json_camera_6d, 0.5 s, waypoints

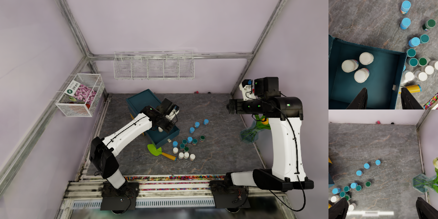R 359 -14 656, -2 -1 100, 100 -2 2, 89. L 24 94 792, 30 29 91, 73 54 -41, 47. Camera 891, 1 -62 -78
{"right": {"position": [0.359, -0.014, 0.656], "rotation": [-0.017, -1.000, -0.015, 1.000, -0.018, 0.018], "gripper": 0.089}, "left": {"position": [0.024, 0.094, 0.792], "rotation": [0.615, -0.787, 0.051, 0.730, 0.544, -0.413], "gripper": 0.047}}

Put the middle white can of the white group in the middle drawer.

{"right": {"position": [0.359, -0.014, 0.656], "rotation": [-0.016, -1.000, -0.015, 1.000, -0.017, 0.017], "gripper": 0.089}, "left": {"position": [0.161, 0.235, 0.808], "rotation": [0.977, -0.201, -0.076, 0.113, 0.781, -0.614], "gripper": 0.048}}
